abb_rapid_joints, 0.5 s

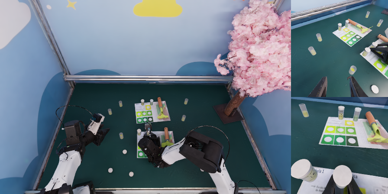R joints 61 123 55 31 46 26, 333 36 19, 90 11 -43, 15 -99 4, 20. L joints 14 61 26 -4 42 28, 300 263 139, 72 -51 -47, -57 -82 1, 38. Camera -129 64 895, 65 -1 -76, 0 -100 1
T_ROB_R: MoveAbsJ [61.1,123.3,54.8,31.1,46.1,25.8], vmax, fine, tool0;
T_ROB_R: g_MoveTo 19.5;
T_ROB_L: MoveAbsJ [13.8,60.7,26.3,-4.2,41.6,27.9], vmax, fine, tool0;
T_ROB_L: g_MoveTo 37.8;

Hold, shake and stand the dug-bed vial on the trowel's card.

T_ROB_R: MoveAbsJ [61.0,124.4,55.5,34.1,44.6,26.0], vmax, fine, tool0;
T_ROB_R: g_MoveTo 7.1;
T_ROB_L: MoveAbsJ [13.8,60.7,26.4,-4.2,41.6,27.9], vmax, fine, tool0;
T_ROB_L: g_MoveTo 38.1;
